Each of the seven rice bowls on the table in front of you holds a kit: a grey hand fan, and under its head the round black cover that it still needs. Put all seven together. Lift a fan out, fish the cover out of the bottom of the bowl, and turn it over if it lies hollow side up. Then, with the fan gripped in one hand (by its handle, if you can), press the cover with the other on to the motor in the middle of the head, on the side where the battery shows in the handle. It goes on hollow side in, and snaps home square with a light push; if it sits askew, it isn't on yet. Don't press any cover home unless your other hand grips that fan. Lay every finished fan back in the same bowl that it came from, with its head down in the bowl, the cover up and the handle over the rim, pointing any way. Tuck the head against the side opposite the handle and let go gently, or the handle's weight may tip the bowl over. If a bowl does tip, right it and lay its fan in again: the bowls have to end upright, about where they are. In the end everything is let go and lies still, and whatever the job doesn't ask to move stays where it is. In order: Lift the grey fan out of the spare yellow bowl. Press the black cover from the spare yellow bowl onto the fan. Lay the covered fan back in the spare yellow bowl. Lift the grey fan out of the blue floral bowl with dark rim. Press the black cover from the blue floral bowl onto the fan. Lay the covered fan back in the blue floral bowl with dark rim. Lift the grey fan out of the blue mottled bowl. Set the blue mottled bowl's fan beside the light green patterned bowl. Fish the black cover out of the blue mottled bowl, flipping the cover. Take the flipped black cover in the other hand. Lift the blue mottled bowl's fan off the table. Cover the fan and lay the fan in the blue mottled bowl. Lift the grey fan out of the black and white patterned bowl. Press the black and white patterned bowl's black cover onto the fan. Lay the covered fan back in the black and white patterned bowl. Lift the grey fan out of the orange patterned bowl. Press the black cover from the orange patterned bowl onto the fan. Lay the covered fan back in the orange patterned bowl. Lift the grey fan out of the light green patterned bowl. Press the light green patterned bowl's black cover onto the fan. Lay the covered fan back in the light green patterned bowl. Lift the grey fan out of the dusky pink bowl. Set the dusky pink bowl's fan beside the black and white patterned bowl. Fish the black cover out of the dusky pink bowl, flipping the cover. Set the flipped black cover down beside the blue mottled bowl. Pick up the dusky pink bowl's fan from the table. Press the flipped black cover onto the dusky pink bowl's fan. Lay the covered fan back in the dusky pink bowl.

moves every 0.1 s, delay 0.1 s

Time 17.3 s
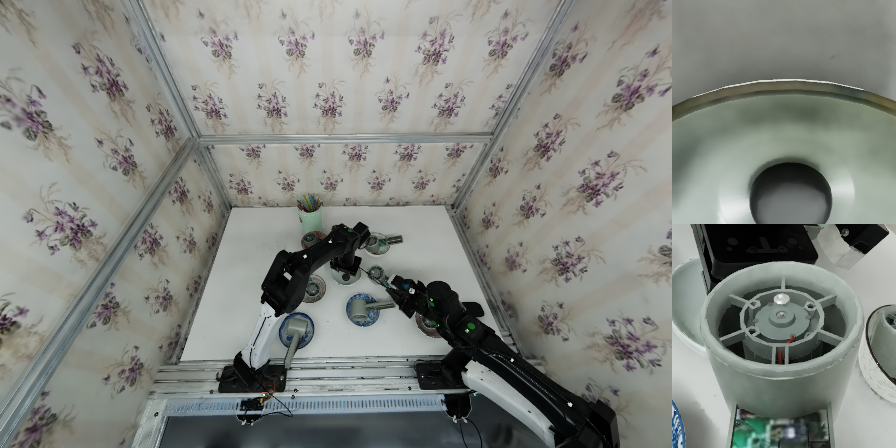C549 R547682341445544571563466570036 L511712368501600507593501463047

L500515500
L500514500
L499512499
L500510499
L500509499
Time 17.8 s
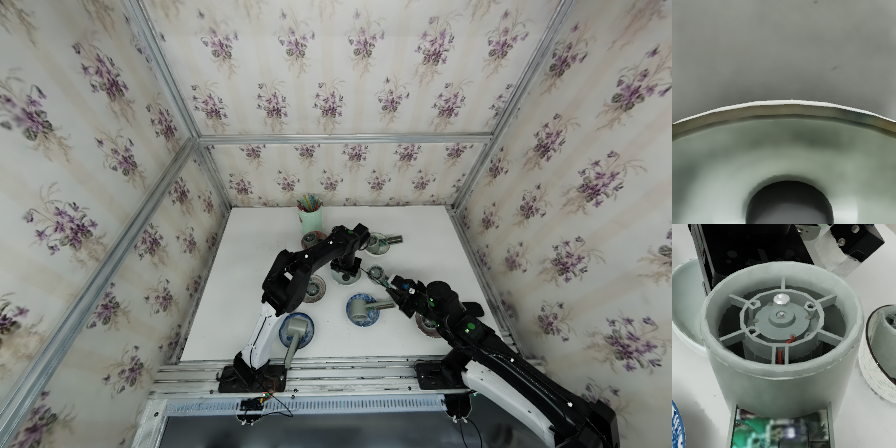C549 R547682341445544571563466570036 L512714368502600507593501463047

L499509499
L499509499
L499507499
L500505499
hold
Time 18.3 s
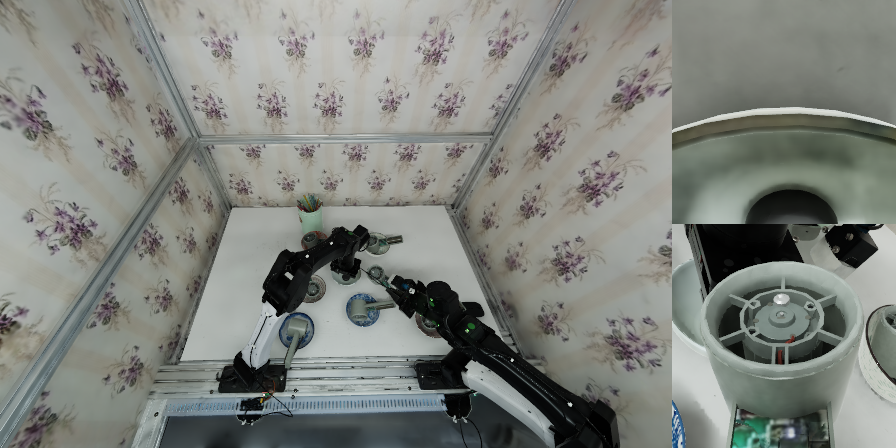C549 R547682341445544571563466570036 L511715368501600506593501464047

hold
L500503500
L500507500
L499507500
L500507500
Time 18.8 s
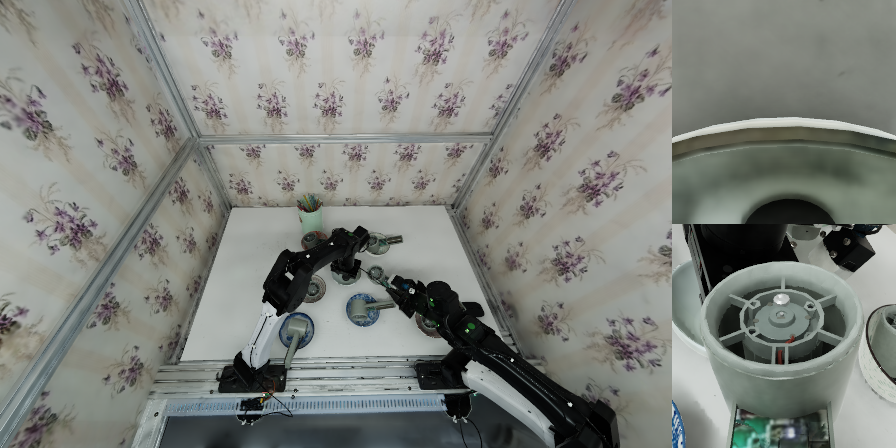C549 R547682341445544571563466570036 L512717368501600506593501464047

L500507501
L501508501
L501509501
L501509501
L500506502501499500491
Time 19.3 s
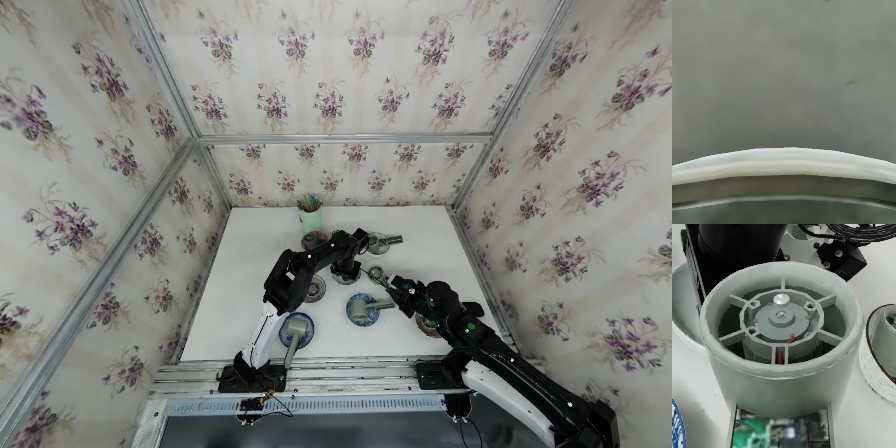C549 R547682341445544571563466570036 L512720368502600506593501464047

L499505501500499500491
L499504500500500500495
hold
hold
hold
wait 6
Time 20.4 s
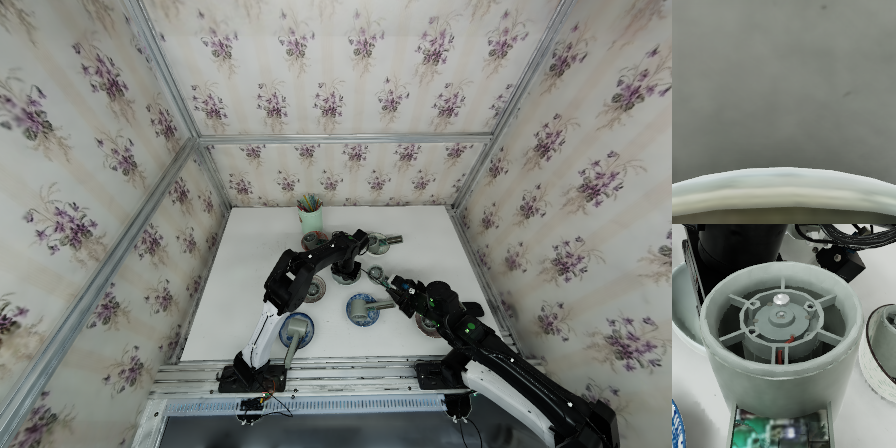C549 R547682341445544571563466570036 L512721368502600507593500464038

hold
L500501500500500500462
L500501499500500500462
L499500500500500501470
L499500500500500501470
L499500500500500501470
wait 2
L499491500
L498482500
L499468500
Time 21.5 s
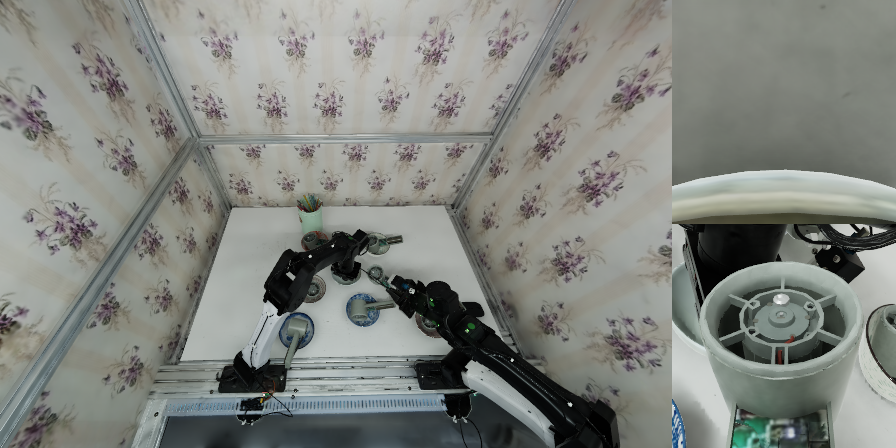C549 R547682341445544571563466570036 L512721368502600507593500464031

L500453501
L501448501
L498443497502501498490
L494441493503502498490
L493434490504503497490
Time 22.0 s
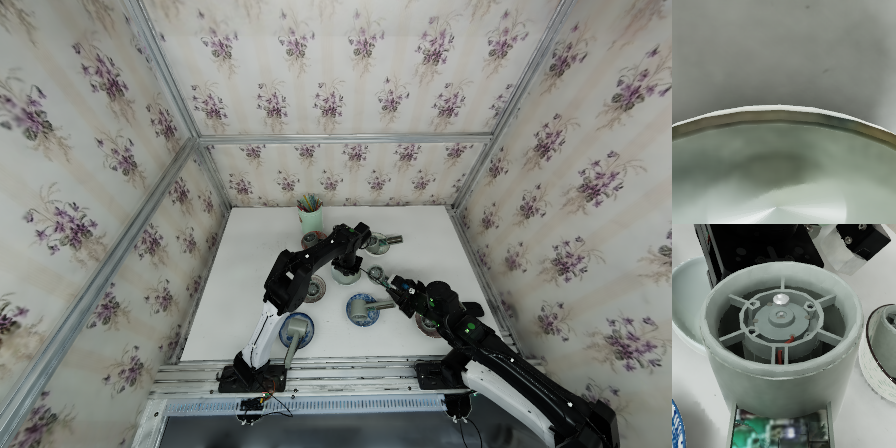C549 R547682341445544571563466570036 L512712368501600505593501464031

L496441493505502496490
L495439492507504493490
L492440487508506492490
L490437483509508491490
L493449486507507492490
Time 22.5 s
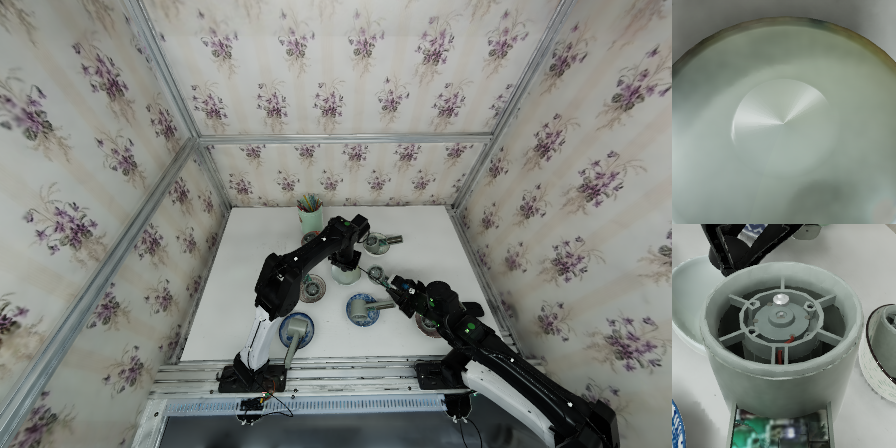C549 R547682341445544571563466570036 L510697365504599509592500461031

L494450486507507492490
L493452484507508492490
L492454483506508492490
R490500502500499500490 L491447482508508490490
R481500505499497501490 L492444482508508490490
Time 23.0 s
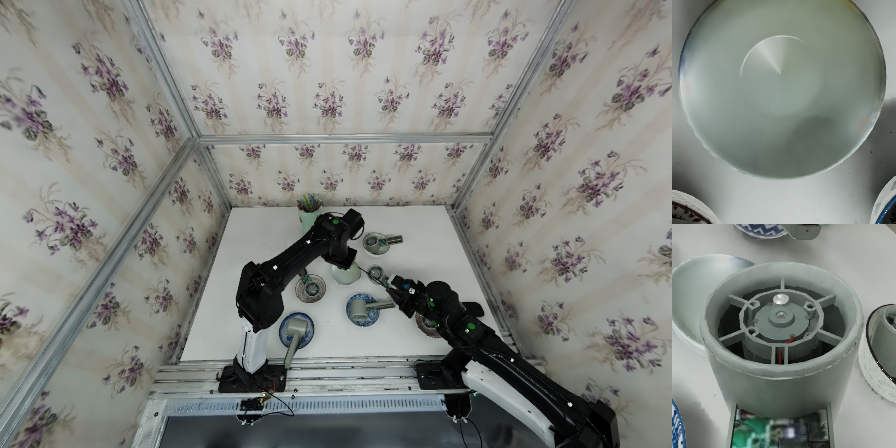C549 R547682341445544571563466570036 L507685360510598514589498455031

R468498510498495503490 L492450483507508491490
R460496514498494504490 L493457485506507492490
R460491513500494506490 L495464488505505493490
R458487513501494508490 L495468491505504493490
R456485513501494509490 L496469492505504494490
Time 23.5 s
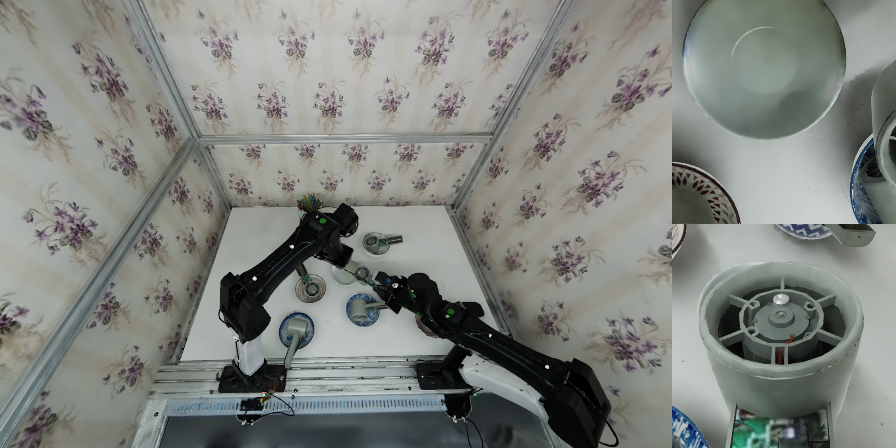C549 R535686344442551563557470576036 L505672356518596519585494447031

R466486510501495508490 L497472494505503494490
R469489508501495507490 L497475495504502494490
R472491506500495507490 L498476496504501494490
R473493505500495506490 L498477497504501494490
R476494503500496505490 L498477497504501495490
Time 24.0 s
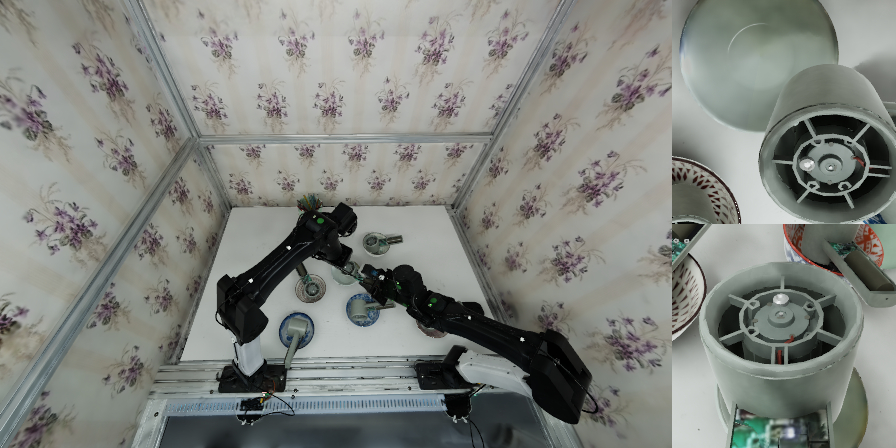C549 R524684349436548560554473580036 L504671355519596519584494446031

R484494500500497504490 L499482498504501495490
R489494499500498504490 L500489500504501495490
R493495499500499503490 L501495501503500496490
R494497499 L503504503502500498490
R495497498 L504507505
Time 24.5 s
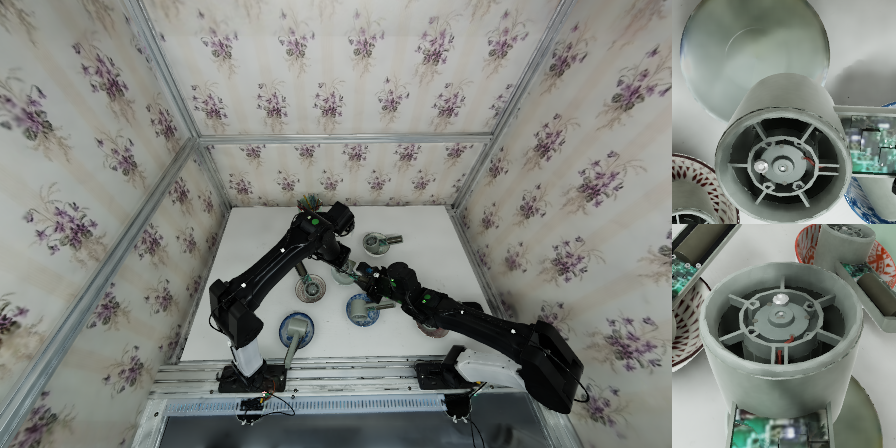C549 R521683350434547558553474581036 L504668353522595521583493445031

R495498498 L505507506502500498490
R495498499 L506507506502500497490
R497499499 L505504506502500497490
R498499500 L505503506503500497490
L506503506503500497490
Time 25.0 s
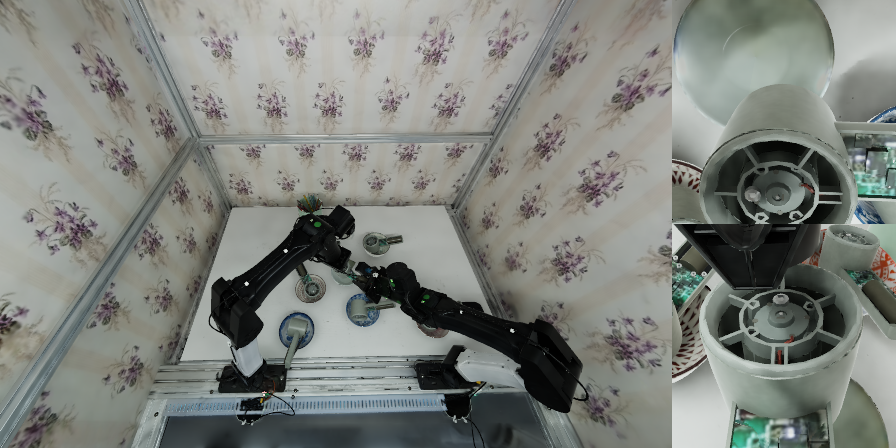C549 R519682350433546558553475581036 L504672354522595520583493445031

L505504505502500498490
L504500504502500498490
L504498504502500498490
L504498504502500498490
L504498504502500498490
L504498504502500498490
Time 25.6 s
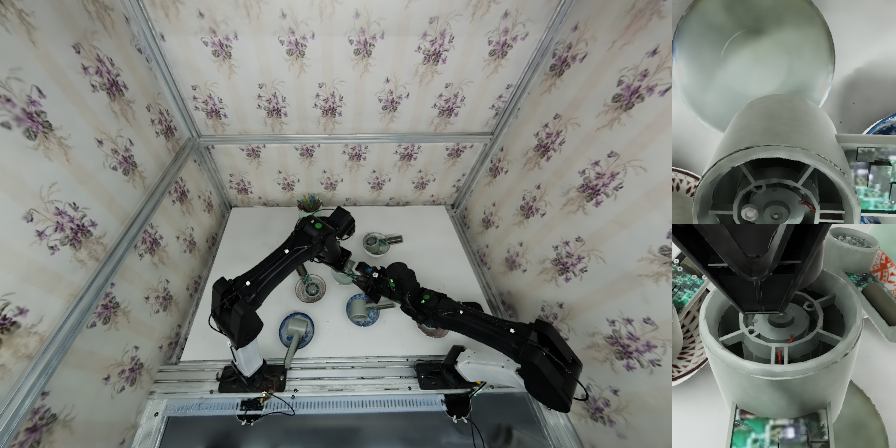C549 R519682350432546558553475581036 L504673354522595521583492445031

L503499503
L502499502
hold
hold
hold
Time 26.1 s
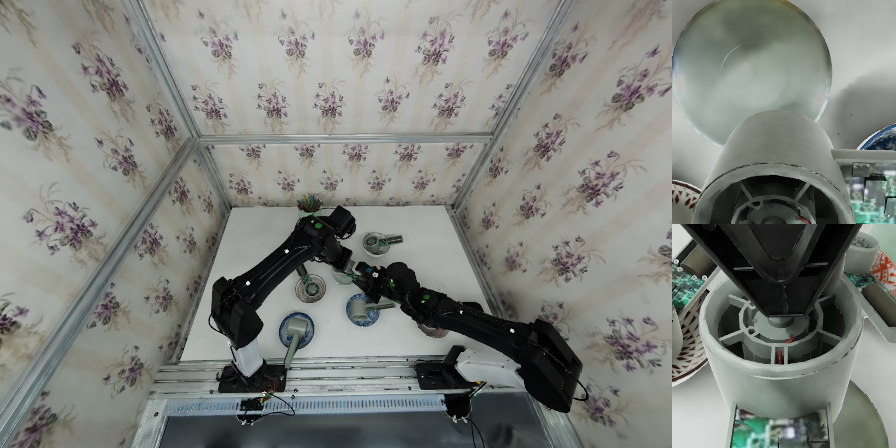C549 R519682350432546558553475581036 L505673355524594522583492445031

hold
L498503499
L496505500
L496503500
L497499501
L499496502
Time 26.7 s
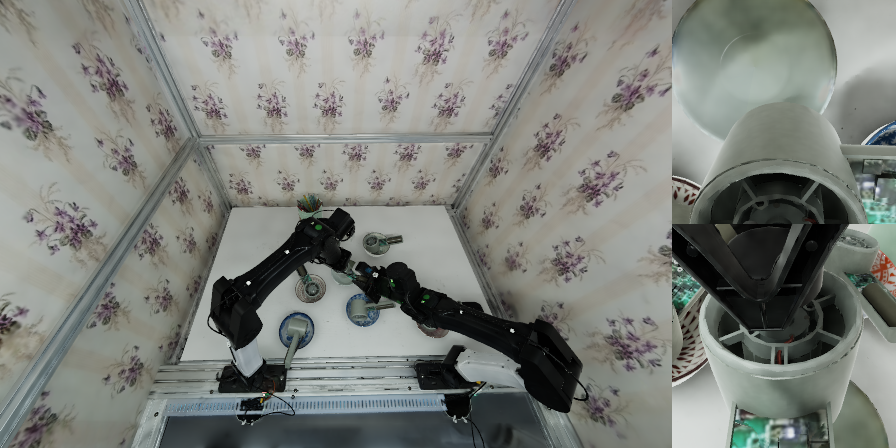C549 R519682350432546558553475581036 L505675355523595521583492445031

L499497501
L499498501
L499498500
L499498500
L499498500
hold
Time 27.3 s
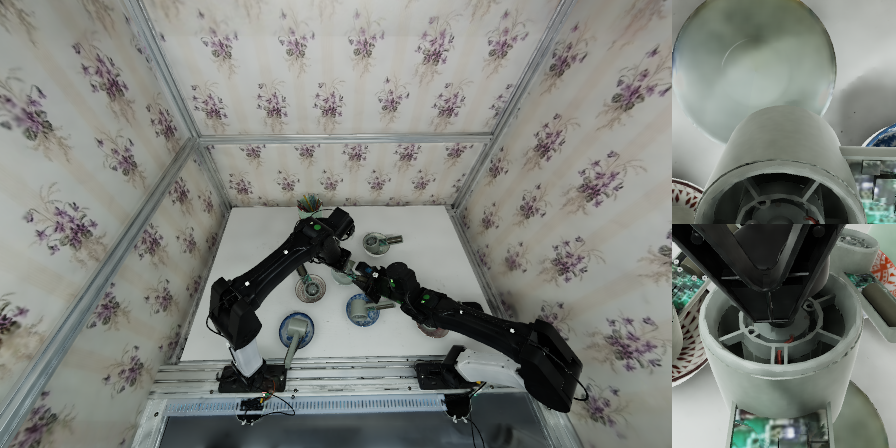C549 R519682350432546558553475581036 L505674355524594522583492445031

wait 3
L501504502
L501507503
L502508503
L502508503
L502506503
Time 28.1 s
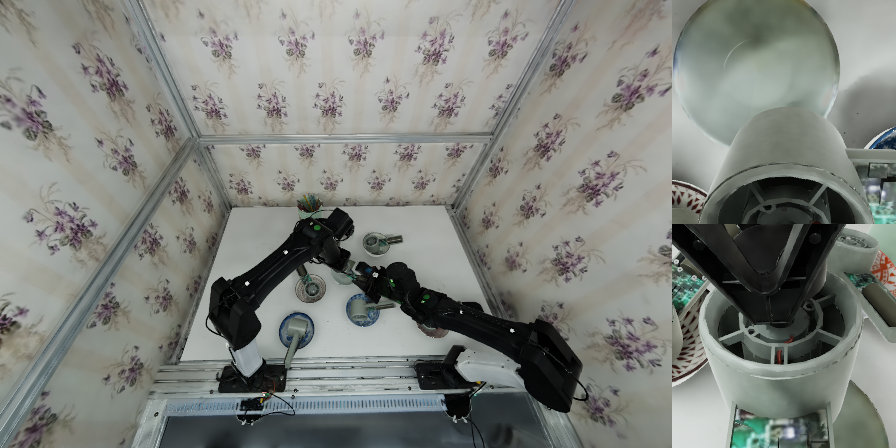C549 R519682350432546558553475581036 L504675355524594522583492445031

L502506503
L502507502
L502507502
L502508502
L503509502
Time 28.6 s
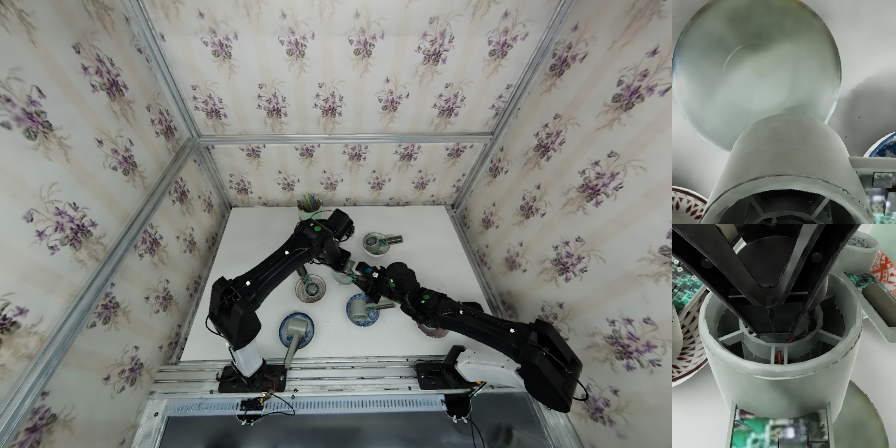C549 R519682350432546558553475581036 L505676356524594523583492445031

L504513503
L505518504
L505521505
L506523505
R499494501 L506521506
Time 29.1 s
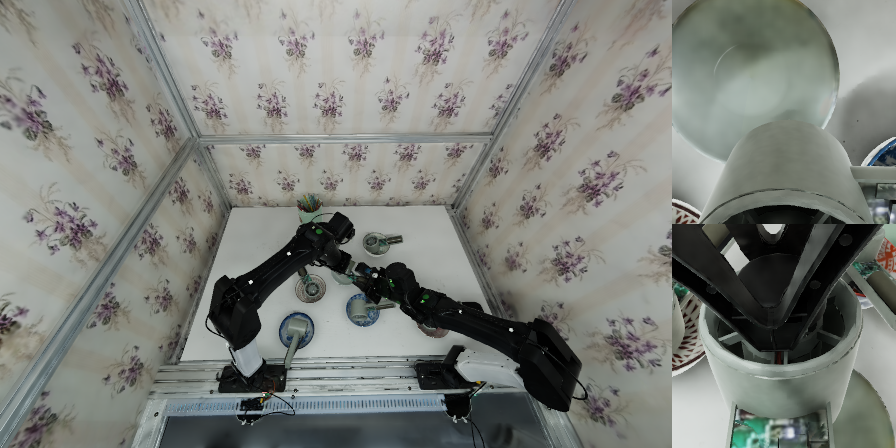C549 R520684349434548557553476582036 L506680356526594522582490444031

R498491501503499503490 L505521506
R496489501503499504490 L503517506
R496489501503498505490 L502515505
R496489501503498504490 L501513505500498503490
R496489501503498504490 L501513505500498503490
